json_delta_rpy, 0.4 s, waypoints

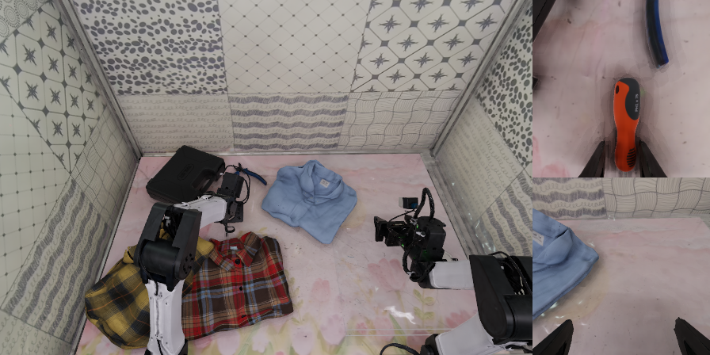R 386 -298 84, 90 9 -43, 6 -100 -6, 94. L 460 213 17, 49 12 -87, 4 -99 -11, 31. Camera -112 77 893, 64 0 -77, -1 -100 -1

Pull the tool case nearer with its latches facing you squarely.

{"right": {"position": {"x": 0.1, "y": 0.0, "z": 0.2}}, "left": {"position": {"x": 7.8, "y": 9.9, "z": 51.9}, "rotation": {"roll": 1.5, "pitch": 4.8, "yaw": -6.9}, "grip": 0.34}}
